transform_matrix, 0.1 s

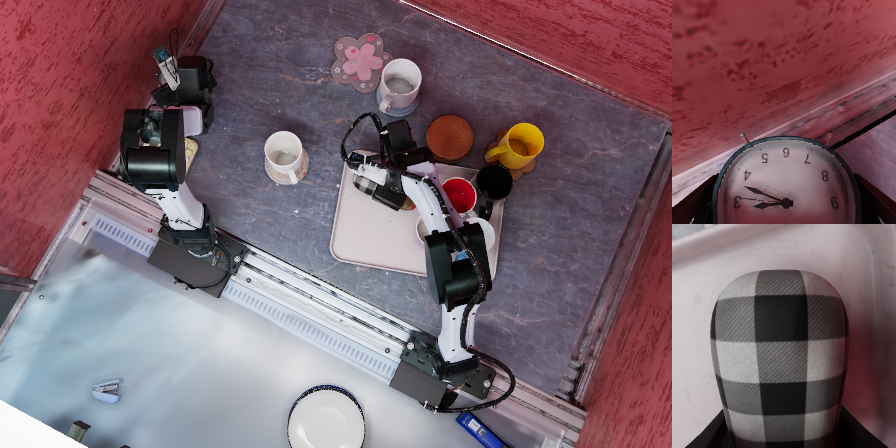R 300 -21 26, 0 13 -99, 100 2 0, 65. L 314 542 41, 36 70 -62, 89 -46 1, 95. Camera -53 -59 1299, 17 9 -98, 44 -90 0
right matrix: -0.024 1.000 -0.004 0.300 0.991 0.024 0.132 -0.021 0.132 -0.001 -0.991 0.026; gripper: 0.065
left matrix: 0.277 0.889 0.365 0.314 0.550 -0.458 0.698 0.542 0.788 0.007 -0.616 0.041; gripper: 0.095

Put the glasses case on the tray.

right gripper: 0.063
left matrix: 0.278 0.889 0.364 0.314 0.551 -0.458 0.698 0.542 0.787 0.006 -0.617 0.041
